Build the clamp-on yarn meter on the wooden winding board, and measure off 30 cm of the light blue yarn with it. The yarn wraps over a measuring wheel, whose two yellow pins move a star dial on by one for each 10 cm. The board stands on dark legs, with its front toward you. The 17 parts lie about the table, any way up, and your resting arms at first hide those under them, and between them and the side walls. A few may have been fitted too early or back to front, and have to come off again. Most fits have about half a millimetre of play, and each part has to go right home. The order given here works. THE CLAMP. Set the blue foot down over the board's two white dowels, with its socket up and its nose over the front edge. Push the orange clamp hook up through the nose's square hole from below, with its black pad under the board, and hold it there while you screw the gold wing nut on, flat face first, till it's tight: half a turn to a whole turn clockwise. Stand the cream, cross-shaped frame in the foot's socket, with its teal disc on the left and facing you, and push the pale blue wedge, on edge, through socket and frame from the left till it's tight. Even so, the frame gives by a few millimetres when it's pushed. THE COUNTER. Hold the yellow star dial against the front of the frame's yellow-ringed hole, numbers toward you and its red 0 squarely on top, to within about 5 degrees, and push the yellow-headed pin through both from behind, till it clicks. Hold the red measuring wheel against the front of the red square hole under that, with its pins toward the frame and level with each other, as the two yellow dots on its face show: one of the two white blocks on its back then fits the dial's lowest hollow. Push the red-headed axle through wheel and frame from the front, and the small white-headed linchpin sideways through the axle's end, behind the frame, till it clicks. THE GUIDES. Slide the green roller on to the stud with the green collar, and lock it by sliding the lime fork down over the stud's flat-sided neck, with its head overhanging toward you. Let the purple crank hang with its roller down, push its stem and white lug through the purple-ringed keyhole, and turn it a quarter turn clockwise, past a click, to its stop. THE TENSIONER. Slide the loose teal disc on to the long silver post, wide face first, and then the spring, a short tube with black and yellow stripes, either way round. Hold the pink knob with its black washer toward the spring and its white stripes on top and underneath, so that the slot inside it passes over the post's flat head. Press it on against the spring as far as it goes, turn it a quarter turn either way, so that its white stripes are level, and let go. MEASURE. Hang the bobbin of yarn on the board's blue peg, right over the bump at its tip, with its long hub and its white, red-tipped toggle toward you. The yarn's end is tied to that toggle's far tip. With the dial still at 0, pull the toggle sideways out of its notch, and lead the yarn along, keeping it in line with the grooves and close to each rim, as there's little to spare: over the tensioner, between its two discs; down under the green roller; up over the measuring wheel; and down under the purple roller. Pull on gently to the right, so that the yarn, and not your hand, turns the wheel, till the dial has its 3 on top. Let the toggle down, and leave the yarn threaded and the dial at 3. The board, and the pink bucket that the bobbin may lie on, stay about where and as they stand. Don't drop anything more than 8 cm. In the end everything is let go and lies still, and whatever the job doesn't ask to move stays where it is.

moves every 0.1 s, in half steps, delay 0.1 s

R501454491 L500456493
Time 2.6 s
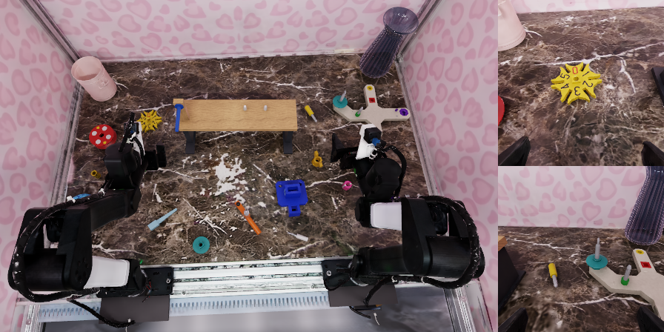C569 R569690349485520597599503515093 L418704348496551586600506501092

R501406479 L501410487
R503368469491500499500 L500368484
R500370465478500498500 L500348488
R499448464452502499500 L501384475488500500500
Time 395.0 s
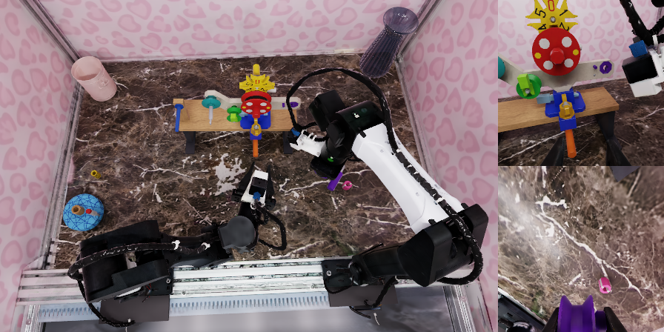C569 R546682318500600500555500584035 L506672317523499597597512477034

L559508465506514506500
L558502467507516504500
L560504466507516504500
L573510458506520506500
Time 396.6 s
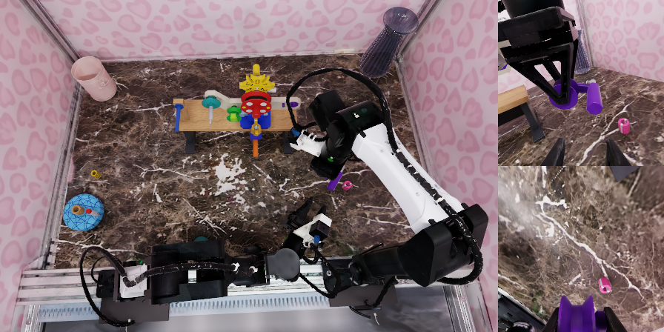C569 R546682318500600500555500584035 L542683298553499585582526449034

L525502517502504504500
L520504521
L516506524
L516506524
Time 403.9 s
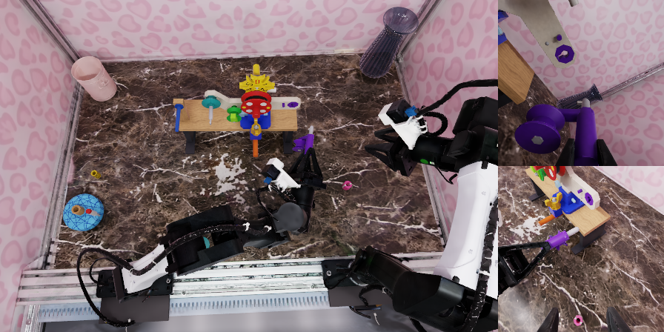C569 R566650323439564546561500579041 L533675331514487598538409483018

L474494531480488448490
L471486532481488446490
L471476532482488445490
L471472532482488445490
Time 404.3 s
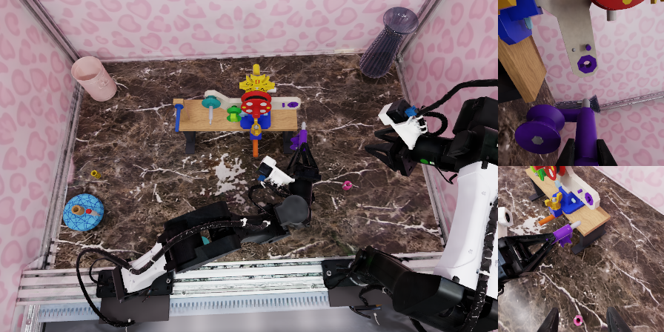C569 R566650323439564546561500579041 L530675335506493600515401492018

L475476529484488450490
L478482524486490458490
L484488523490492475490
L488492520492494486490
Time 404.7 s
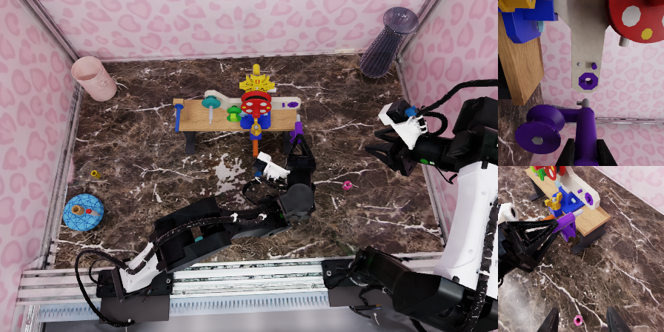C569 R566650323439564546561500579041 L529673338502498600497400498018

L489490522495496492490
L491488523497496493490
L491486523498498496490
L495486516
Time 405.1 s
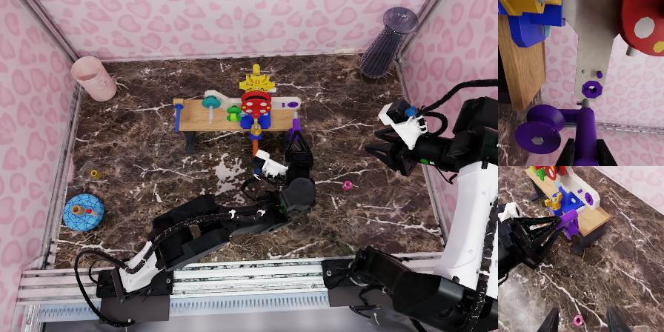C569 R566650323439564546561500579041 L528673341500499600494400499018

L498490511
L500490504
L500488504
L500490504
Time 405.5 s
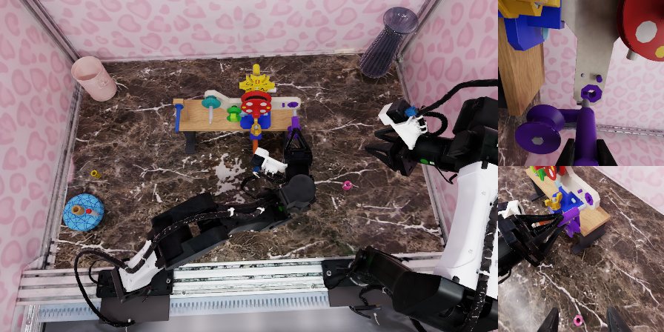C569 R566650323439564546561500579041 L527673342500499600494400499018

L500488504
L498488503
L498488503
L497488501
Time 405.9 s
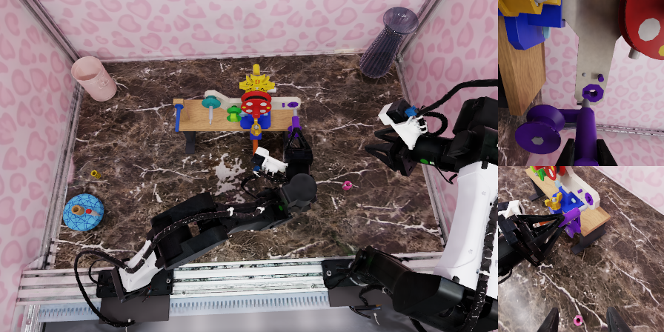C569 R566650323439564546561500579041 L528673342501500600495400500018

L500490500
L500496500
hold
hold
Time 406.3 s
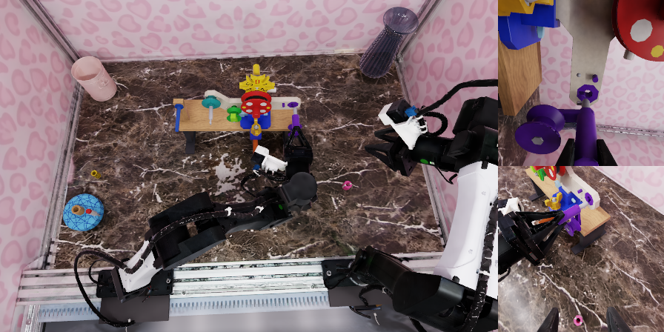C569 R566650323439564546561500579041 L527672342500500600494400500018

hold
L498500503
L495500509
L493498512
L492498514
L495498509
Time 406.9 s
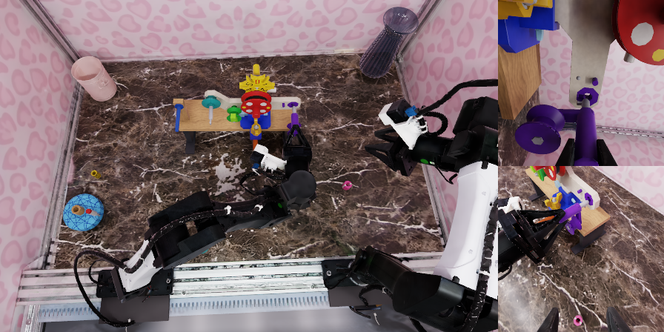C569 R566650323439564546561500579041 L526672344500500600494400500018

hold
hold
hold
hold
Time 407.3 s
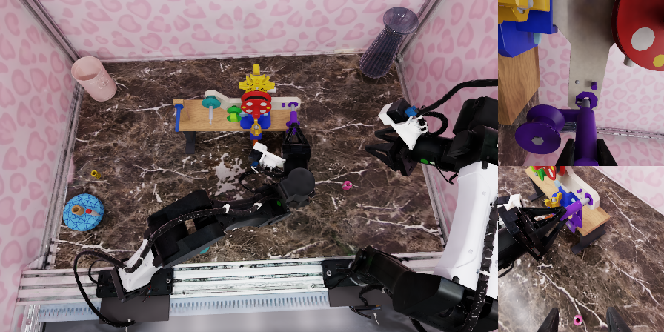C569 R566650323439564546561500579041 L526672344500500600494400500018

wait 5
L499502502
L500502504
L500502507
L499500513
L497500520500498500490
L499498518
L500498519
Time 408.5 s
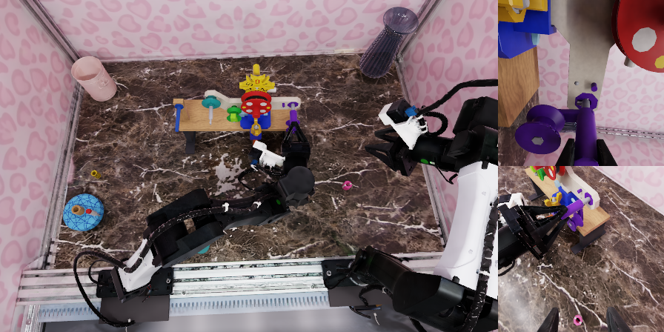C569 R566650323439564546561500579041 L526671346501500600494400500018

L499500521
L497500524
L498502522
L498502522
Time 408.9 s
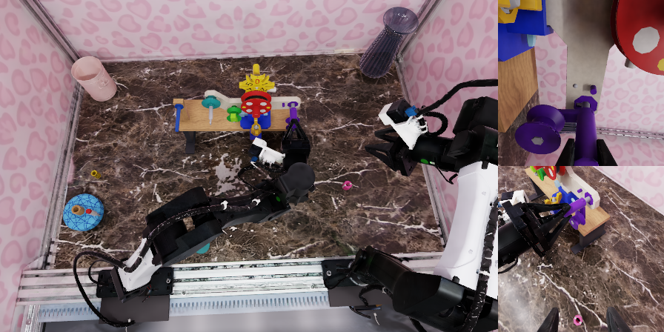C569 R566650323439564546561500579041 L526671347501501600495400501018

L497502524502496497490
L497502528502496497490
L496502526503494495490
L498502522503494495490
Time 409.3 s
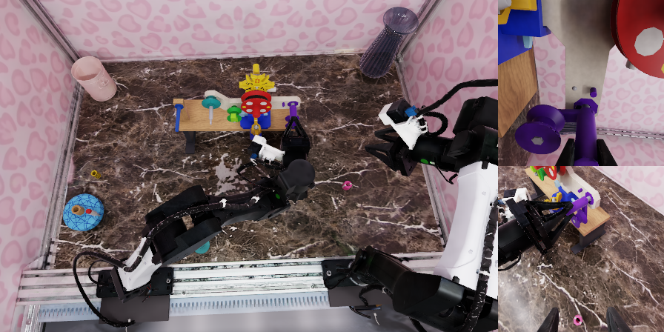C569 R566650323439564546561500579041 L526671349501502600497400502018

L496502521504496493490
L500500500500500500490
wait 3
L498502508
L497502512501498498490
L497502512
L496500518
L494500525
L494500525501496498490
L495500523
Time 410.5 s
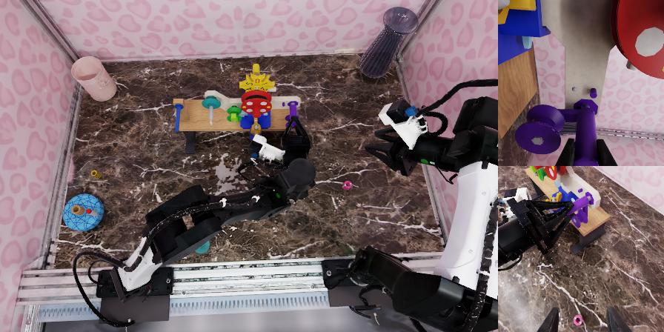C569 R566650323439564546561500579041 L526671349501502600497400502018

L495500523
L495500523
L495502523
L496502521
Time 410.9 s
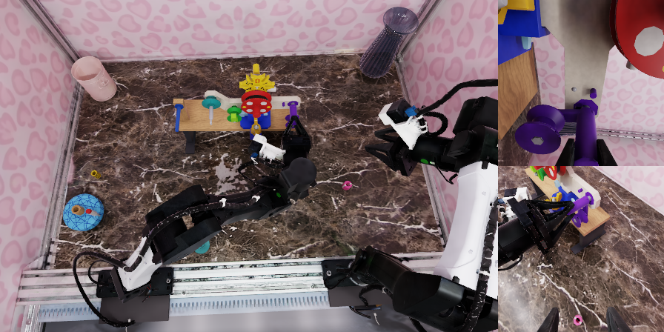C569 R566650323439564546561500579041 L526671349501502600497400502018

L496502521
L495500520
L495500520
L497502517503496499490
L498502511502496504490
L499504509502496508490
L499504509503494511490
L499504513504494509490
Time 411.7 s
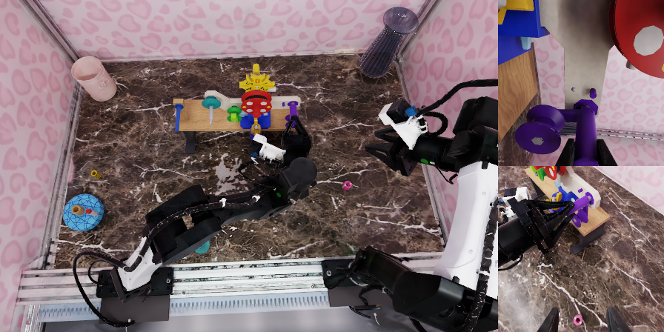C569 R566650323439564546561500579041 L526671349500502600498400502018

L499504518504494509490
L500504516503496507490
L500504516503496507490
L500504516503496507490
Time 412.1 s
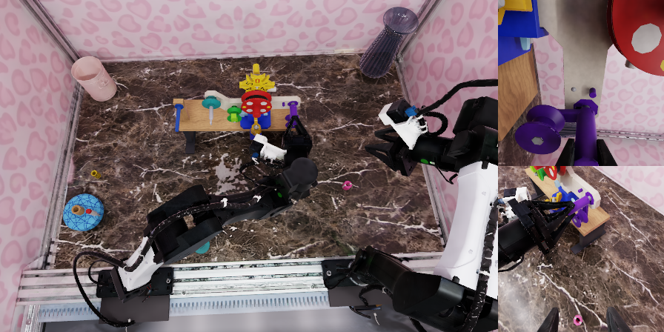C569 R566650323439564546561500579041 L526671349499502600499400502018

L500504516503496507490
L499504518503498507490
L500502516503498507490
L500504516503498507490
L497504517503498507490
L499504513504498498490
L498504511503498490490
L498504508503498483490
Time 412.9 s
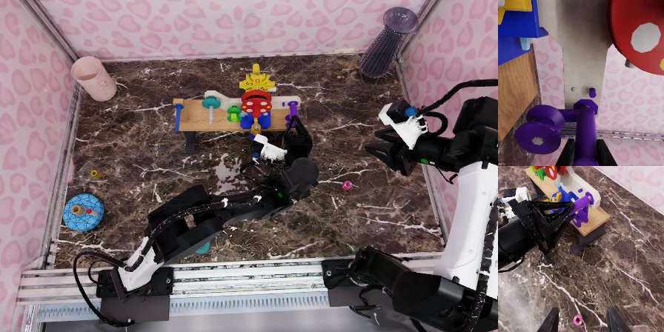C569 R566650323439564546561500579041 L526671349499502600499400502018

L499504506505500477490
L498504511504500482490
L499504513504498486490
L498506511505498489490
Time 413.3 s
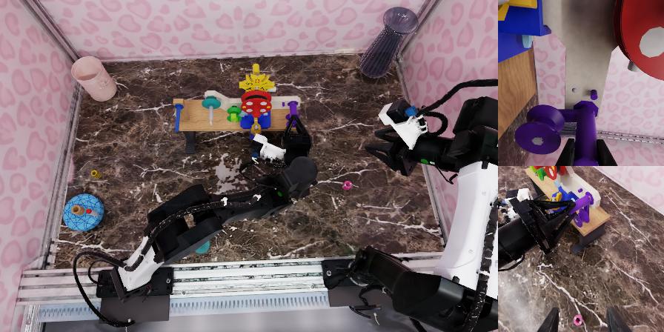C569 R566650323439564546561500579041 L526671350500502600494400502018

L499504509503498490490
L499504506503496490490
L500504504502496492490
L500504504504496493490
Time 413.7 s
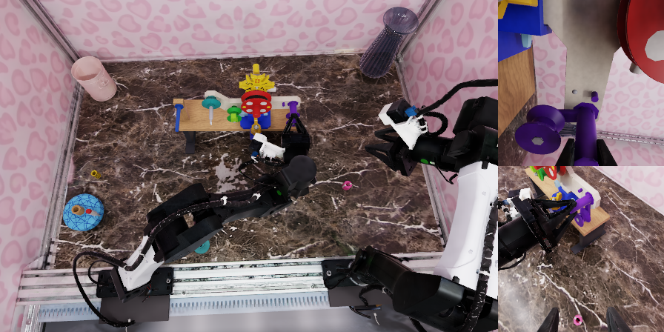C569 R566650323439564546561500579041 L526671351500502600492400502018

L500504504504496493490
L500504504503496495490
L500504504
L498504503
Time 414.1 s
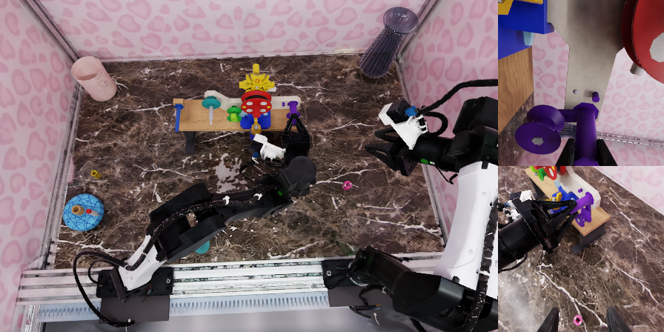C569 R566650323439564546561500579041 L526671351499500600489401500018

L498504503
L498502503
L498504503
L499502502499500518490
L499502502498500534490
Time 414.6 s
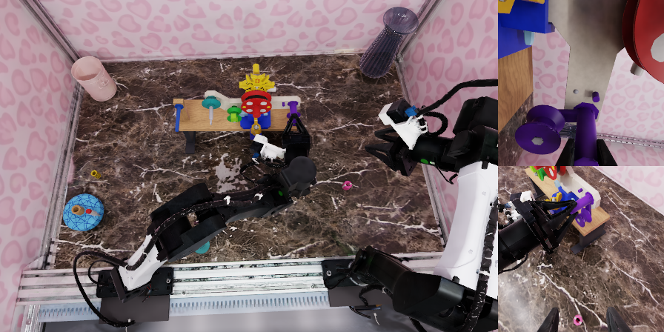C569 R566650323439564546561500579041 L526671351498500600489401500018

L498502503498500550490
L499502502497500559490
L499502502496500563490
L499500502495500565490
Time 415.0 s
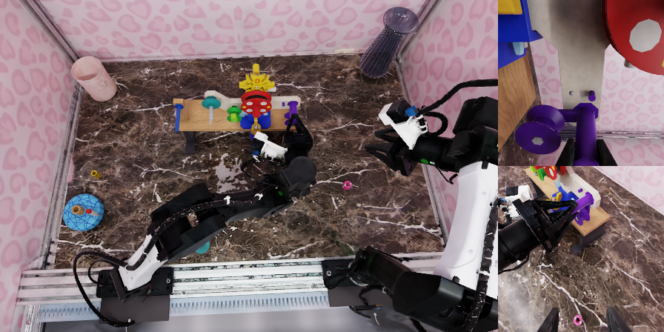C569 R566650323439564546561500579041 L526671351498500600511401500018

L499500502496500568490
L499500502496500568490
L499500502495500570490
L500500500495500570490
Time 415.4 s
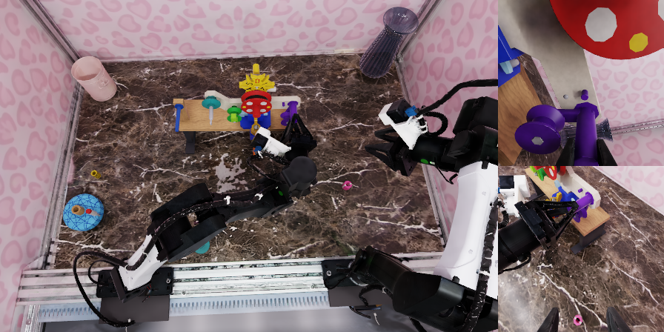C569 R566650323439564546561500579041 L526671351498500600537407501018

L500500500495500570490
L500498500494500571490
L500498500494500571490
L501498498494500571490
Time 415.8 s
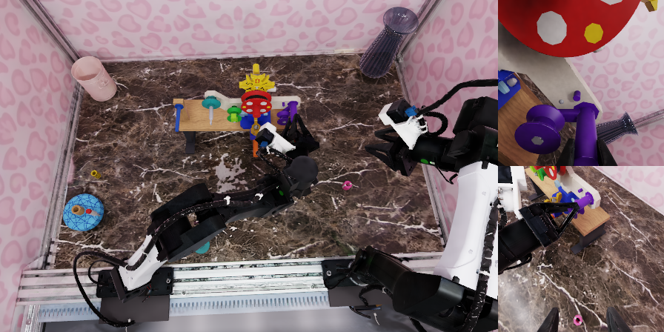C569 R566650323439564546561500579041 L526671351497501600562422502018

L501498498495500570490
L503498499495500570490
L503498499495502570490
L504498498495502570490
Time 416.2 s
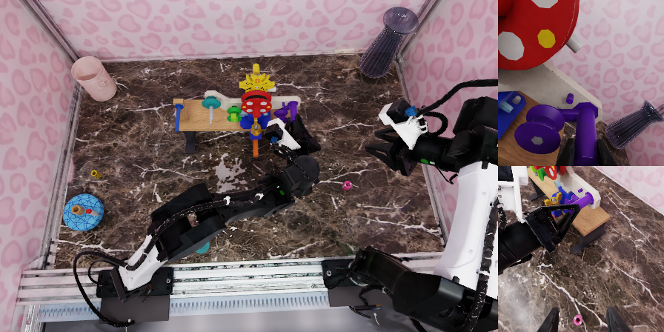C569 R566650323439564546561500579041 L525671351497501600584446503018

L504498498495502570490
L504498498495502570490
L504498498495502570490
L505498496495502570490
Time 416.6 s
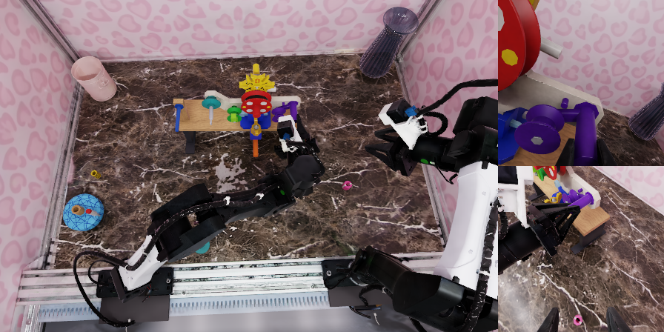C569 R566650323439564546561500579041 L525670351496501600596473504018

L507498497494502567490
L507498497494502567490
L507498497496502549490
L507498497496502537490
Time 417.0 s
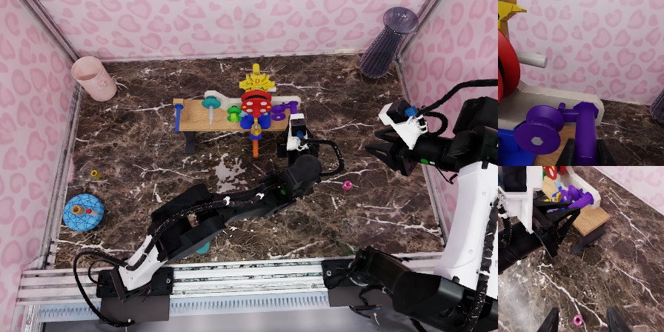C569 R566650323439564546561500579041 L525670351496502600600494504018

L507498497498502527490
L507498497497502524490
L505496496498502522490
L505498496498502522490
